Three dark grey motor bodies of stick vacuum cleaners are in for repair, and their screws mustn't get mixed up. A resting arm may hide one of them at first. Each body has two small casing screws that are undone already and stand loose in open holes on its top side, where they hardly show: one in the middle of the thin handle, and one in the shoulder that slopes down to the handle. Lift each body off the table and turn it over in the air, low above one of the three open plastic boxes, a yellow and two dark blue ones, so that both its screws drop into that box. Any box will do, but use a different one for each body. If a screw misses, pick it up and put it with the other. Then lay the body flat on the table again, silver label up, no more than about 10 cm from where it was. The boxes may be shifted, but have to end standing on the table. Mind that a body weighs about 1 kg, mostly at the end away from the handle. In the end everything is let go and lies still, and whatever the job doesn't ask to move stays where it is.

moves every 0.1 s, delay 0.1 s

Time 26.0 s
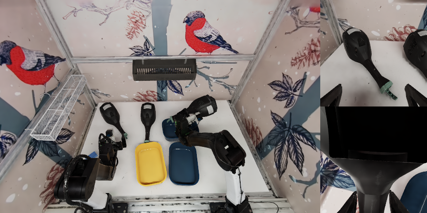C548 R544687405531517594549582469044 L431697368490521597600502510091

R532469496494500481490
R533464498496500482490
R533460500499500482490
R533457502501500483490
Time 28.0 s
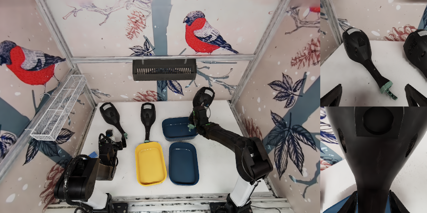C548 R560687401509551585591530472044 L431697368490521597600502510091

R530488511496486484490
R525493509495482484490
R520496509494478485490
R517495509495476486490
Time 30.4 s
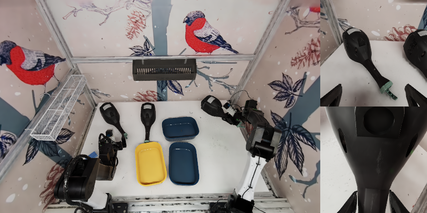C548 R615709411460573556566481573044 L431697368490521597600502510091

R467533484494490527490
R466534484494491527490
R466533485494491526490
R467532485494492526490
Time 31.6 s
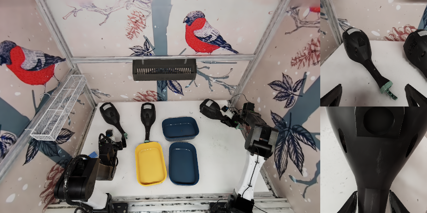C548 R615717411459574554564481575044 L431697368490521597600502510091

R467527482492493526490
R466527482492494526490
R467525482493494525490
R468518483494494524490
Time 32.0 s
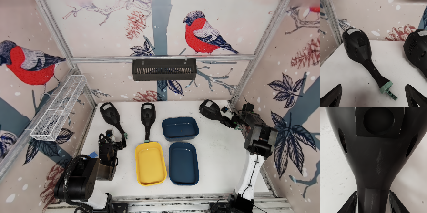C548 R615719411457573553564483575044 L431697368490521597600502510091

R470515482494494521490
R474512483494494518490
R479508484495495514490
R484505487496496510490
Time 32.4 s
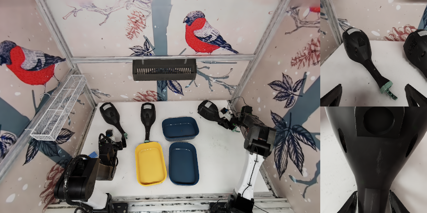C548 R611722410449568552564491576044 L431697368490521597600502510091

R488503489496497507490
R492501492497498505490
R495500496498498503490
R497500498
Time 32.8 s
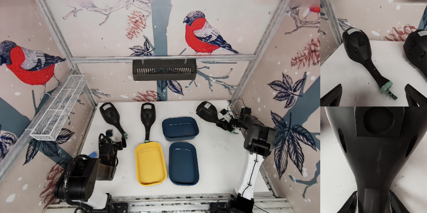C548 R607723407442565548563499578044 L431697368490521597600502510091

hold
hold
R502498502
R502498503
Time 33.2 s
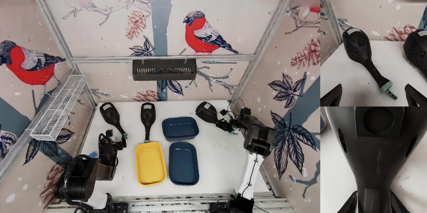C548 R606723406440565547562501578044 L431697368490521597600502510091

R502498503
R502498503
R502498503
R502498503
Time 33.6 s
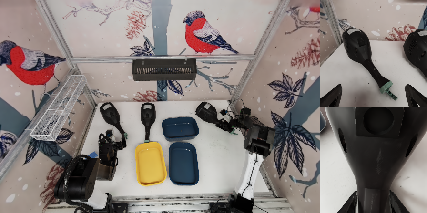C548 R606723406439565546562501579044 L431697368490521597600502510091

R502499503
R502501503
R502505502501501498490
R502505502
R502505502
R502505502
R502505502
R502505502
R502504500
R502504499
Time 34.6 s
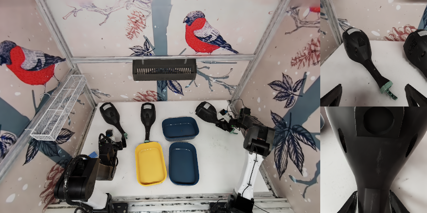C548 R606724407440565547561499579044 L431697368490521597600502510091

R502504498
R502504497
R502503497
R502503497
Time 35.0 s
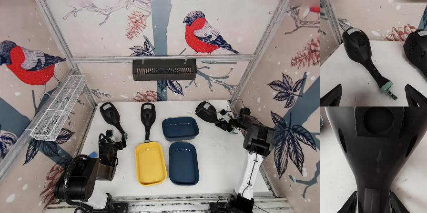C548 R606724407440564548561498579044 L431697368490521597600502510091

R502503497
R502503497
R502503497
R501503497
R501503497
R501503497498500499529 L499501504498499499482
R500503497498500499529 L498501508496497497482
R500503498498500499526 L495502517492493494490
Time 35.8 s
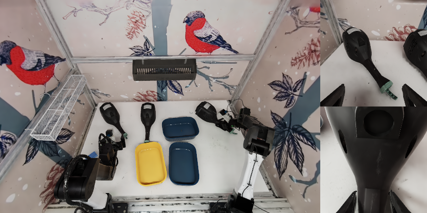C548 R606724407440564548561498579059 L431698368490522597599502510078

R500503498 L493503524488490492500
R501503497 L491505528485487491500
R501503498 L490511527482485490500
R502493497 L489517526479483490500
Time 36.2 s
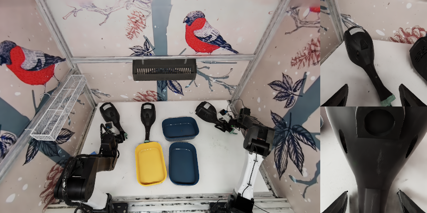C548 R606724407440564548561499579072 L429695378483529594598496519073

R502484497 L488525524477482491500
R503469496 L489530520476482492500
R503454495 L489529515478483494500
R503446495502500497500 L490526510480484495500
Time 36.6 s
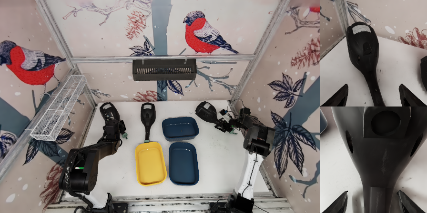C548 R605723406439565545561503579072 L427695389474542587594492533073

R503447493503500497500 L490522509482485497500
R502457491502500497500 L491520508484486498500
R500469488 L491518506486487499500
R500478489 L492517503488489499500
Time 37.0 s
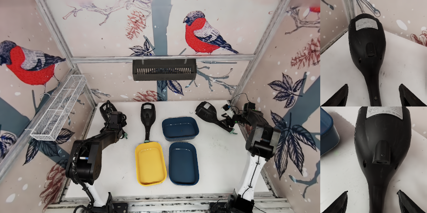C548 R605708404440565547561500579072 L425698396464555575588493547073

R500483490 L493515501489490500500
R500486491 L494513501490491501500
R500488492 L495511502491491501500
R500490492 L496511501491492501500
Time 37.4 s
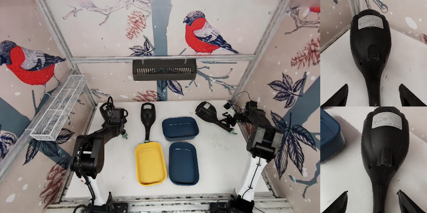C548 R605703402440565546561501579072 L423700400459560569584495554073

R500491493 L496511499492493501500
R501494494 L495511499492494501500
R502495496 L495511499492493502500
R502496496 L496509499493494502500
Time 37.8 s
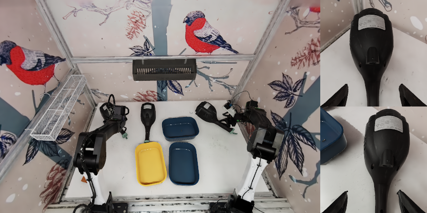C548 R604702401440565546561501579072 L423700402456563565581497558073

R502496497 L497509496494496502500
R502496497 L497508493495497502500
R502496497 L497508493495498501500
R502497498 L498507494495498501500
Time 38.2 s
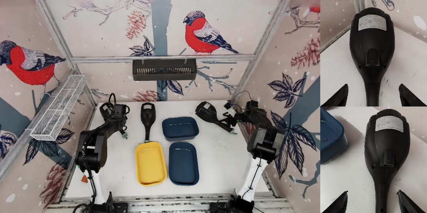C548 R604701401440565546561500579072 L422701403454564562580498560073

L498507494496498501500
L498506496497498501500
L499504498
L499503499
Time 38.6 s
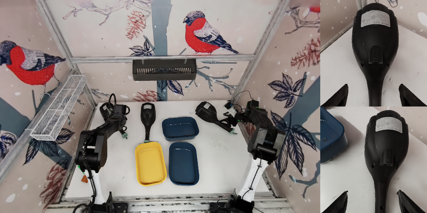C548 R605700400441566547561499579072 L421702401453565559579501561073

hold
hold
L501498501
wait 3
L500504500
L501509501
L502521502
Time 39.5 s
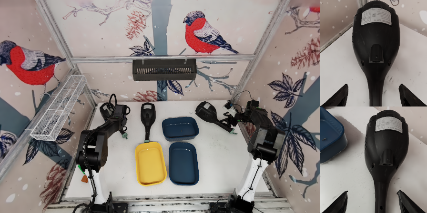C548 R605700400441566547561499579072 L422703401452566559579502562073

L502532503
L501538502
L500538501
L499531501
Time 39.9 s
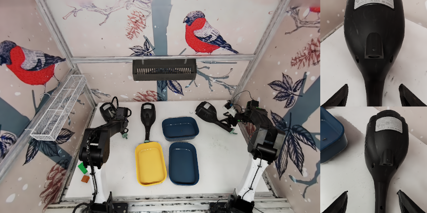C548 R605700400441566547561499579072 L422712402452566558579503562073

L499518502
L499514502
L498513501
L498515500
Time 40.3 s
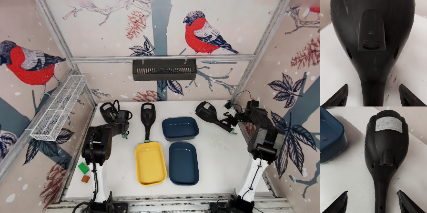C548 R605700400441566547561499579072 L422718403453566558579502562073

L498517498
L497516497
L497515497
L497515497
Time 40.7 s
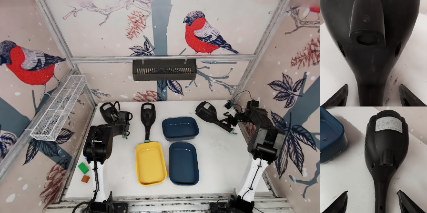C548 R605700400441566547561499579072 L422721404453566559579501562073

L498514497
L497511496
L498509496
L498507496
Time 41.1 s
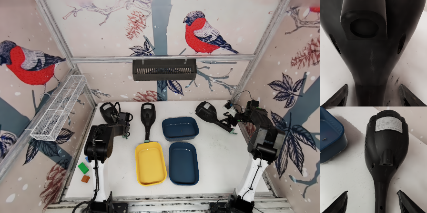C548 R605700400441566547561499579072 L422723404453565559579501562073

L498507496
L498507496
L498507495
L499506496
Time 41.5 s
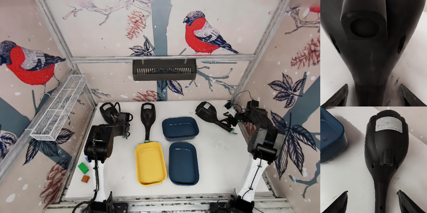C548 R605700400441566547561499579072 L422723404453565559579501562073

L499504498
hold
hold
hold
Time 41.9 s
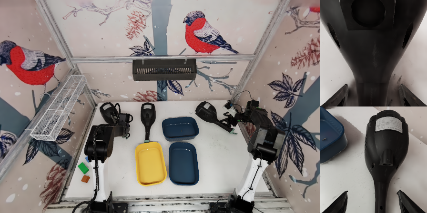C548 R605700400441566547561499579072 L422725403453565559579501562073

hold
hold
L500500499499500500460
L500500499499500500460
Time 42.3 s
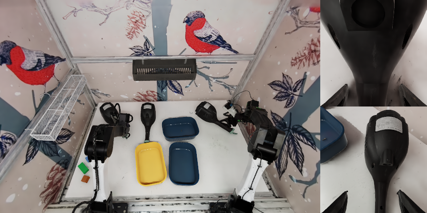C548 R605700400441566547561499579072 L422725403453565559579501562063

L500500499499500500460
L501500500500500500460
L500500500500500500460
L500500500500500500460
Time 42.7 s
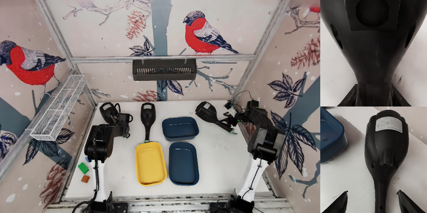C548 R605700400441566547561499579072 L422725403452565559579501562044

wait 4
L501492500501500501490
L501483500502500502490
L501470499504500503490
L500458498506500505490
L502440495507501506490
L504424495510502507490
L503426502513501506490
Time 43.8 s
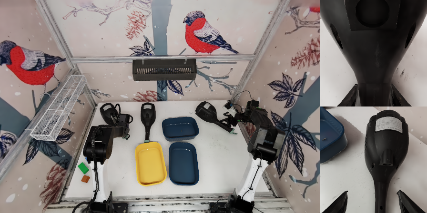C548 R605700400441566547561499579072 L423724399453567557580506560044

L508413503517507504490
L505417512521505503490
L503420517523503503490
L500423528526499503490
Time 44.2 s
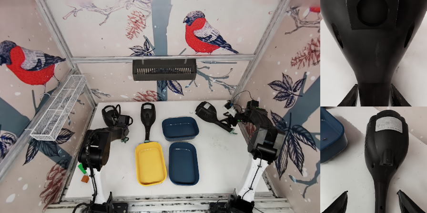C548 R605700400441566547561499579072 L425720391456572554584512552044

L498424533527498503490
L498424533528497502490
L498424533528497502490
L498425533528497502490
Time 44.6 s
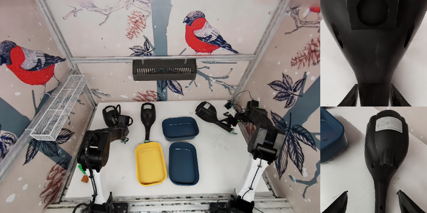C548 R605700400441566547561499579072 L426720390457573553585514551044

L497426534528496501490
L496430534528496501490
L502420523528502500490
L508422511525510500490
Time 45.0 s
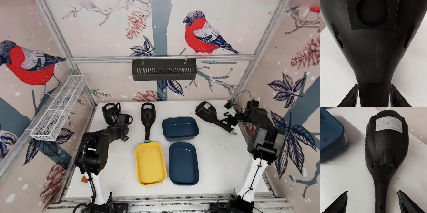C548 R605700400441566547561499579072 L427713391458570558586511550044

L515429499522518500490
L521448492518524499490
L527467492514528499490
L532481494511532499490
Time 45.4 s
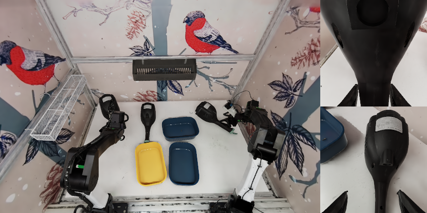C548 R605700400441566547561499579072 L428692386463560572591507541044

L536485495511534500490
L538479497514535499490
L538470500519535499490
L539462504523535499490
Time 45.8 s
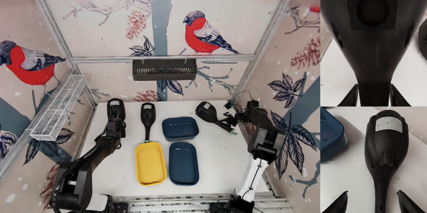C548 R605700400441566547561499579072 L434694376480564575598512516044

L541457506525536499490
L543456508527536499490
L546455508528537498490
L548456507529538498490
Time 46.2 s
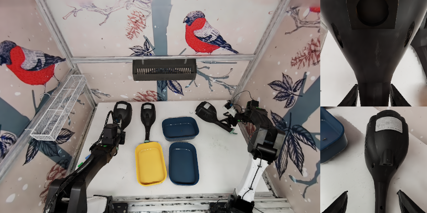C548 R605700400441566547561499579072 L439692368496561579598516492044

L549456506530539498490
L551455505531539498490
L553454504532540498490
L555452502533541498490
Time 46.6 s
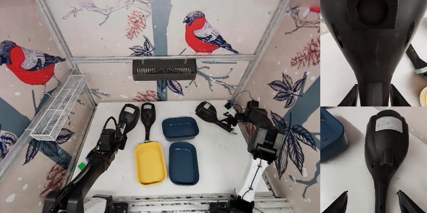C548 R605700400441566547561499579072 L444692364511557581593523471044

L557450501534542498490
L558450498534543497490
L559450496535543497490
L560452493535544497490
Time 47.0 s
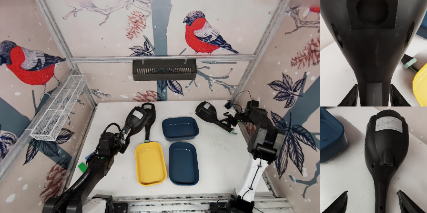C548 R605700400441566547561499579072 L451691360526551582582532453044

L561454490534545496490
L561455487534545496490
L562456483533546495490
L563459480533547495490
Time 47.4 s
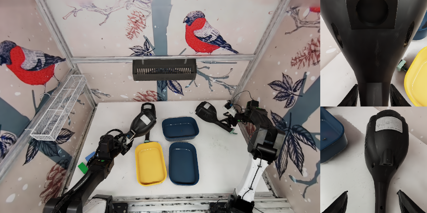C548 R605700400441566547561499579072 L458689359541542581568545442044

L563462476532548495490
L563467473531548495490
L561474470528548495490
L559479467526548495490
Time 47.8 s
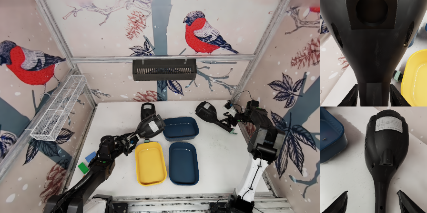C548 R605700400441566547561499579072 L467684357558530576549561438044

L556483464525547495490
L554486461524547495490
L552488458523547495490
L551491455521547494490
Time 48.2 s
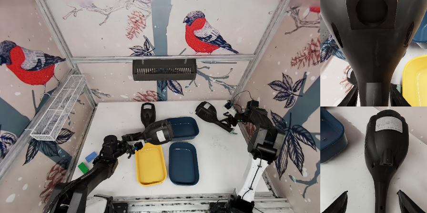C548 R605700400441566547561499579072 L476682355573521565530575441044

L548494453519547494490
L544496453517546494490
L539497454515543495490
L533497457511539494490
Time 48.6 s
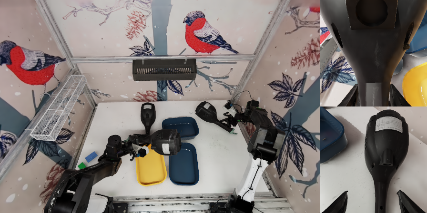C548 R605700400441566547561499579072 L486682350587513548514586452044

L528497460508536494490
L524500462504534494490
L521505463501532496490
L518511464498530497490
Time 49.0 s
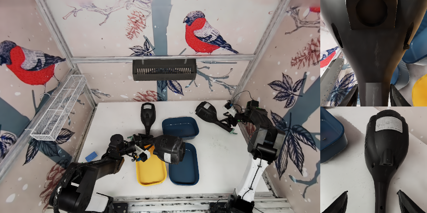C548 R605700400441566547561499579072 L492678347593506536507594466044

L517515464495529498490
L516519465493528498490
L514520467491526498490
L511521469488524499490
